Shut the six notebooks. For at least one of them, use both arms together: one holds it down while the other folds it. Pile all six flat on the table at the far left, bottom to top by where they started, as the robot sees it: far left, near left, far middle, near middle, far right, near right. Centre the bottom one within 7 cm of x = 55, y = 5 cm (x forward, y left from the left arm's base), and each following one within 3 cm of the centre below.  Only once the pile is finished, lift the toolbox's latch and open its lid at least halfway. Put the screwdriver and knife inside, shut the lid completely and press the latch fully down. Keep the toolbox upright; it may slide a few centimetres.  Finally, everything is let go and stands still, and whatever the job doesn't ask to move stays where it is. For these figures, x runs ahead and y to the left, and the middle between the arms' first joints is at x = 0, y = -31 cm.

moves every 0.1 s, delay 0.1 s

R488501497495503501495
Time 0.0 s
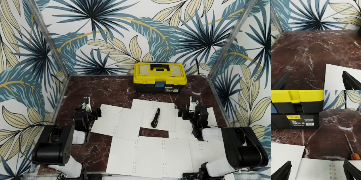C551 R582703383497544590600505501095 L434700382499530596600500501095

R476503493490505501495
R455502488482510502488
R443499484477516503490
R441502479472522503485
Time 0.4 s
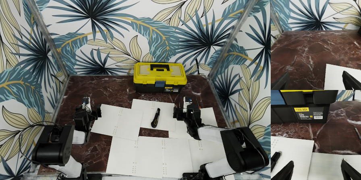C551 R573705381496552585600506501086 L434700382499530596600500501095

R447511472467526501490
R454523465463529498485
R457528460460529496489
R469524460466525495490
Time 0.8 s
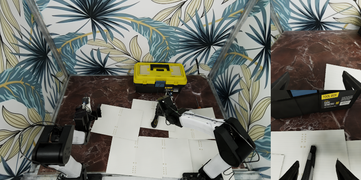C551 R542702379502575566598511485065 L434700382499530596600500501095

R482517464472522495495
R502512470481517494500
R509508478487511495500
R511506483492507495500
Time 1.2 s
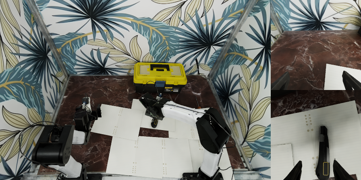C551 R532706373511588546594505467057 L434700382499530596600500501095

R507503489495504496500
R504501494497502497500
R502501496498501498500
R501501497
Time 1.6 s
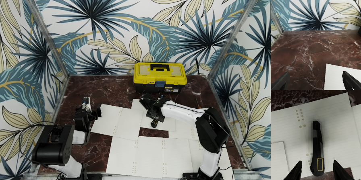C551 R534708369516590540592501462057 L434700382499530596600500501095

R501501498
hold
hold
hold
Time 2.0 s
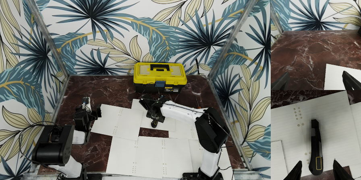C551 R535708368517591538592499462057 L434700382499530596600500501095

hold
R500515507
R501532514
R503539516
R506539515
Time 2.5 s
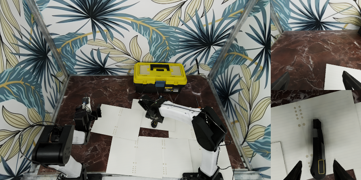C551 R533713370517591538592499462057 L434700382499530596600500501095

R507528513
R505519512
R503512508
R504509504
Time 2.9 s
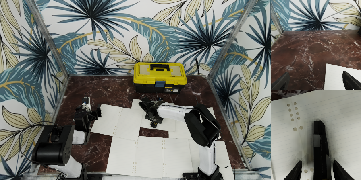C551 R534721373517591539592499461057 L434700382499530596600500501095

R505508502500499500460
R506508500500499499460
R507507500499500499463
R507507499499500499469
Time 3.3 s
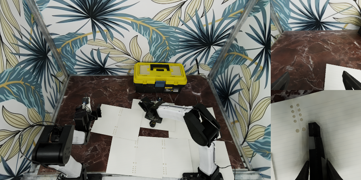C551 R534721374516590540592500462032 L434700382499530596600500501095

R507507499499500499469
R507507499499500499469
R508494499
R509481499
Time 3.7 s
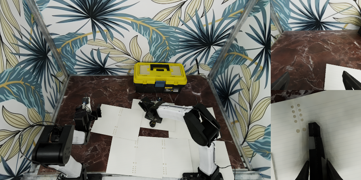C551 R533721374516590540593500463032 L434700382499530596600500501095

R521461499
R532441501
R550436506501498501490
R561441511503496502490
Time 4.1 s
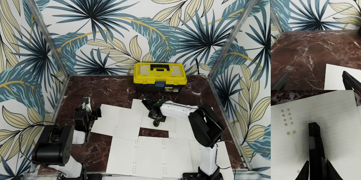C551 R541715374519591537592497461032 L434700382499530596600500501095

R570459511502494501490
R573476508499492500490
R569484509499490500490
R566483514501488501490
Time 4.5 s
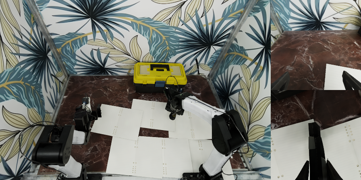C551 R566704377519591537592497460032 L434700382499530596600500501095

R563481520504487502490
R563481523505487502490
R561483528506487502490
R559484534506487502490
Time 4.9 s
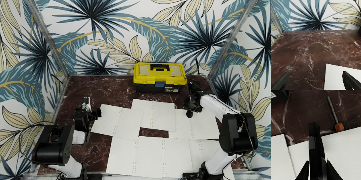C551 R591704381517593534593496463032 L434700382499530596600500501095

R558486544507487502490
R557490549507487502490
R554495552506487501490
R551496555506488501490
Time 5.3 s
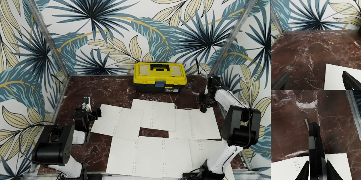C551 R611704389514593535594498467032 L434700382499530596600500501095

R542508558505488501490
R534519557504489501490
R521524546503491501490
R512521537503493502490
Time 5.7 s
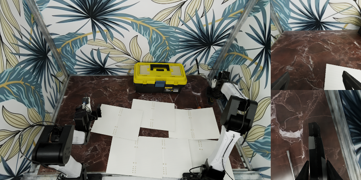C551 R630711409512591539597498474032 L434700382499530596600500501095

R503513523503495502490
R501506517505496501490
R500503511505497501490
R501505511506498501490
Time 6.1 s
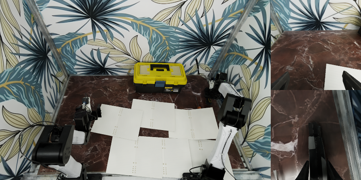C551 R631720413509592537598499478032 L434700382499530596600500501095

R500508508505498501490
R500510506504499501490
R500506506504499501490
R499506505503499501490
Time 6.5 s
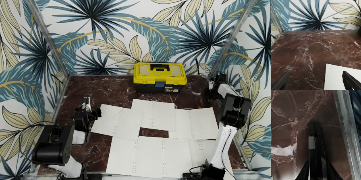C551 R632722415510591540598499479032 L434700382499530596600500501095

R499506503
R499506502
R498506501
R498506501
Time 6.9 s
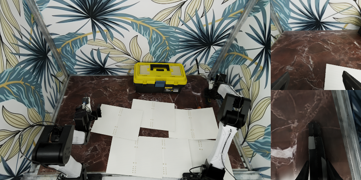C551 R632722416510591541598498479032 L434700382499530596600500501095

R498506501
R498506501
R499506501
R498506501
R498506501
R498506500
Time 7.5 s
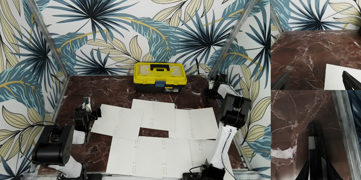C551 R632722416510590541598499479032 L434700382499530596600500501095

R498506500
R498506499
R498506499
R499504499499499502522
R499502498499499502522
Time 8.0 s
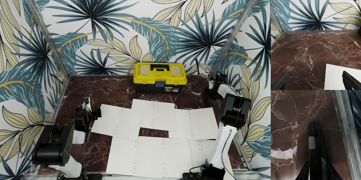C551 R632722416510590542598499479033 L434700382499530596600500501095

R499492495499499502519
R499477493
R497456489
R496436484
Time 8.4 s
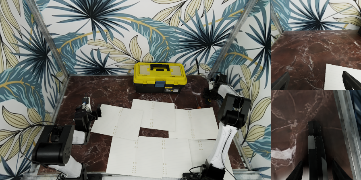C551 R632723415508591541598500480053 L434700382499530596600500501095

R491432477500502501500
R488431475502504500500
R473441461500509501500
R460456446495513503500
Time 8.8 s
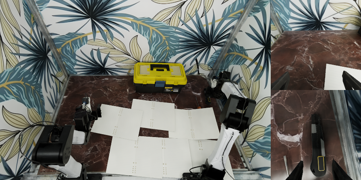C551 R630712410507592539598501479053 L434700382499530596600500501095

R445469442492515505491
R435473448493515504491
R431476454495515503483
R431478456495516503488
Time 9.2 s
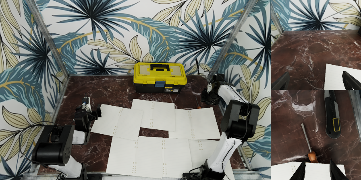C551 R612706391506596529595503468042 L434700382499530596600500501095

R432478461496517503483 L501503499495502499500
R432479464496518502489 L503505497489503498500
R431482467495519502487 L507508495480506497500
R430485468494520502493 L508508495474508497500
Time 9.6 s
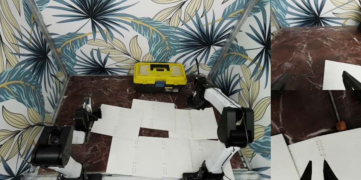C551 R587704380505598521591504459021 L435702381502536593600500498095

R431488470494521502491 L508515491467510497500
R431490473494522502494 L507528484461511497500
R430493478494522502495 L508535477457512498500
R430498481494521502500 L509535473456513499500
